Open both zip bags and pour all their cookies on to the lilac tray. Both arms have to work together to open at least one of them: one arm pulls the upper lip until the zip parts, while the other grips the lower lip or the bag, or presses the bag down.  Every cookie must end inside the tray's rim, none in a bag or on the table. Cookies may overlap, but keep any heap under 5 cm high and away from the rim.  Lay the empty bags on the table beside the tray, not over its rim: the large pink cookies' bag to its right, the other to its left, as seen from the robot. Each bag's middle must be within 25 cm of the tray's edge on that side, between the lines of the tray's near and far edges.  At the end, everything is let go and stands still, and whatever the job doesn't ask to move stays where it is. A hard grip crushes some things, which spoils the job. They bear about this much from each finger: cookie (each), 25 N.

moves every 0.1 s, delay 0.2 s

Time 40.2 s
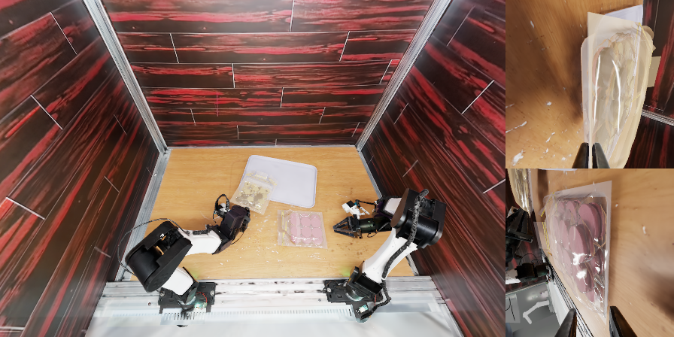C551 R586710341412547508547588495024 L494706364533552579522414547002

L503485510506497496498
L503490506504499497498
L502493503503500498498
L501498501
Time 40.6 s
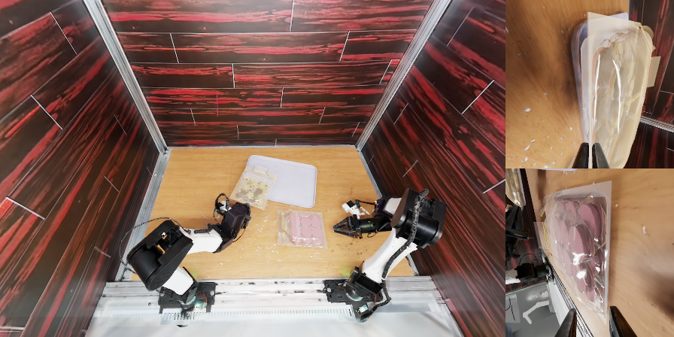C551 R586710341412547508547588495024 L495702367532546583518411542002

hold
L500503499
L499503498
L499503498
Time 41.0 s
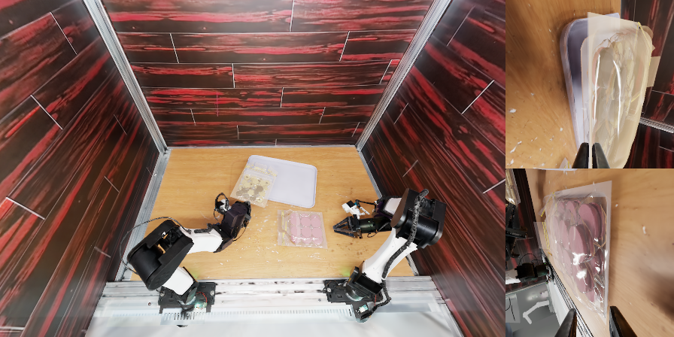C551 R586710341412547508547588495024 L495701368532543584515410540002

L499503498
L499502498
L499502498
L499502498
L500502498
L499502498
L499502498
L499502498
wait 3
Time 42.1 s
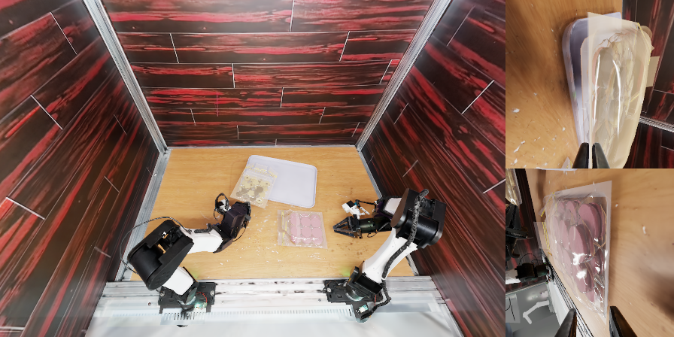C551 R586710341412547508547588495024 L495701368532544584516410540002

hold
hold
hold
hold
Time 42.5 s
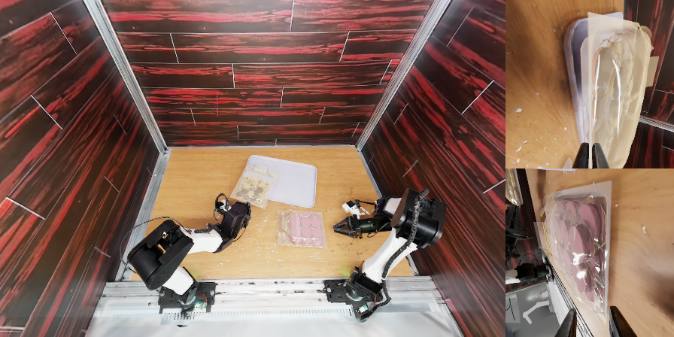C551 R586710341412547508547588495024 L495702368532544584517410541002

hold
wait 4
L500501501497500501498
L500502502494500502498
L502502504490500503498
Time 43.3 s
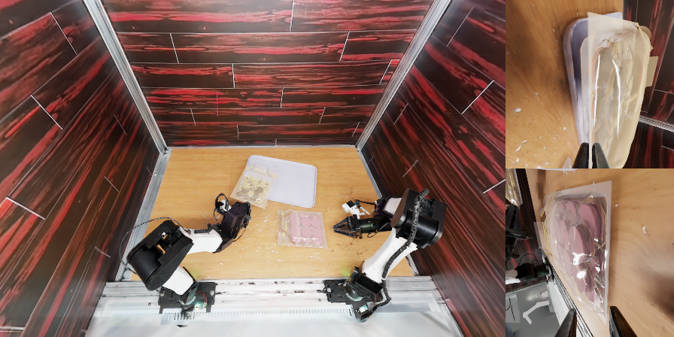C551 R586710341412547508547588495024 L495702368532544584517410541002

L504500507489500503498
L502498508488499502498
L500500507487498503498
L499499505486498503498
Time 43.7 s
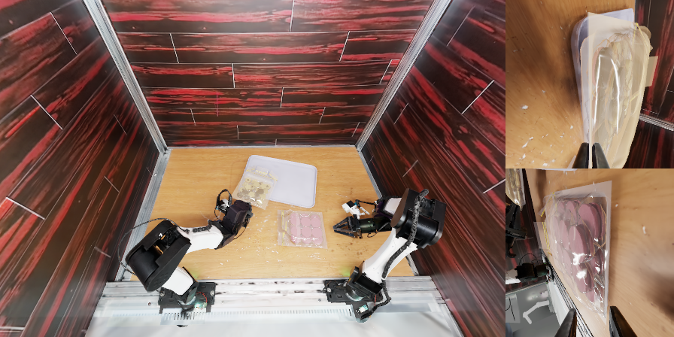C551 R586710341412547508547588495024 L496702368532552579521415548002

L500496505486499503498
L500493505486499503499
L499492504487499504499
L498493501488499504499
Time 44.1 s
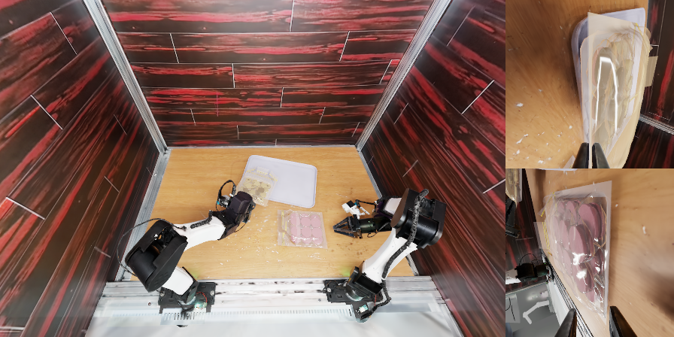C551 R586710341412547508547588495024 L497700370530561573523421557001

L496495497488498504499
L493497491488498504499
L492495488489498503499
L490492484491498502499
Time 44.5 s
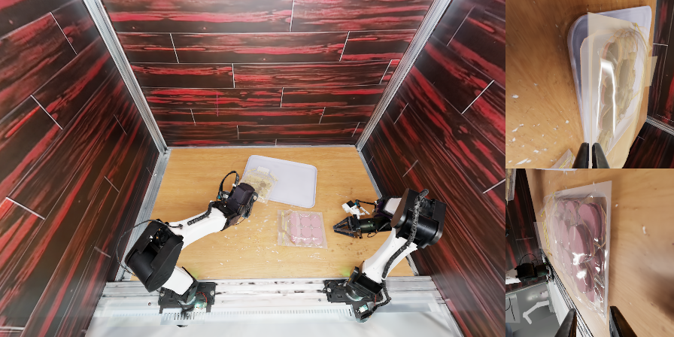C551 R586710341412547508547588495024 L497696371528569567526427564001

L490488482492498502499
L490485481493498502499
L491485480492498502499
L491487478492498502499
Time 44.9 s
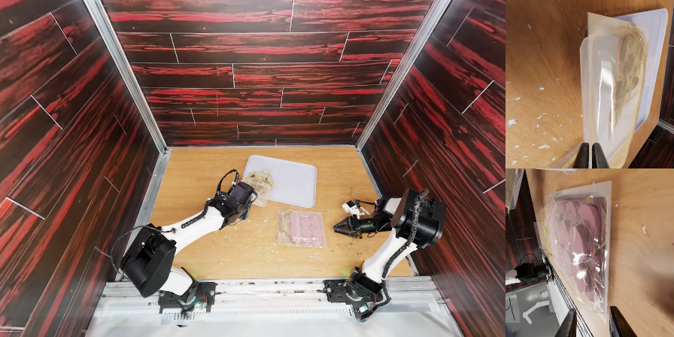C551 R586710341412547508547588495024 L494695366526575561528433569001

L491490475491499503499
L492491478489499504499
L493490483487499505499
L497487494483499506499
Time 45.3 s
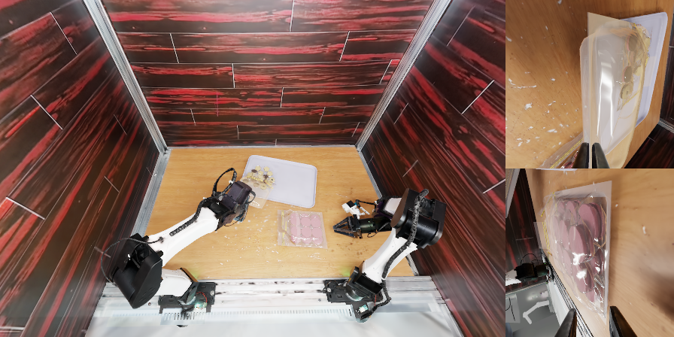C551 R586710341412547508547588495024 L491689361524578558528437572001

L500487501480499507499
L502490508476499509499
L498494509474498511499
L496495508472499512499
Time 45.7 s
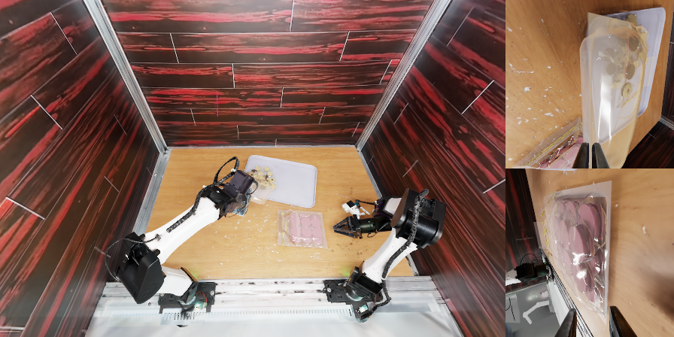C551 R586710341412547508547588495024 L494679362524582552529443577001

L496494506471500512499
L494497501472500512499
L492501496473500512499
L488508487476501511499
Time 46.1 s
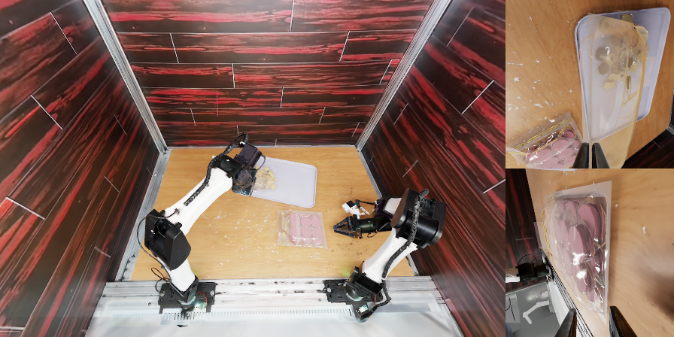C551 R586710341412547508547588495024 L498670373520590538530458585001

L487511484480500510499
L486513482484500509499
L489512485487500507499
L495507493494499503499
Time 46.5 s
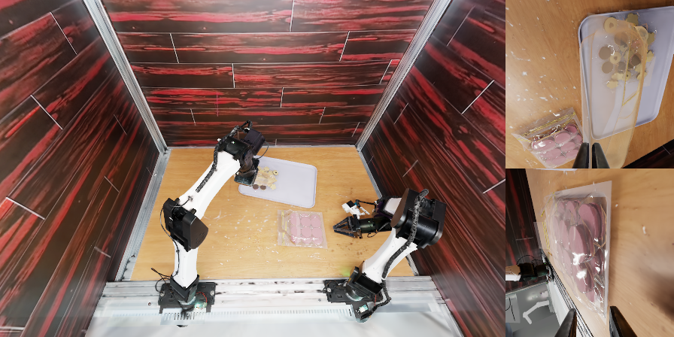C551 R586710341412547508547588495024 L498666375516595527533470590001

L501502500500499500499
L502494512511499495499
L502485521520498490499
L486482529530496488499
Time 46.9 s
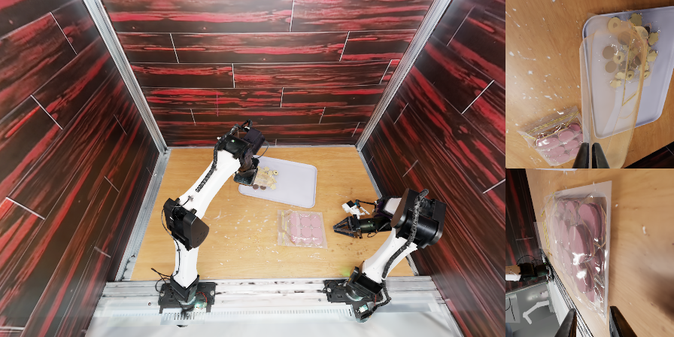C551 R586710341412547508547588495024 L498666374516595526533470589001

L471480539537495488499
L456488545541493490499
L452491550543493491499
R498505501 L452498552542495493499
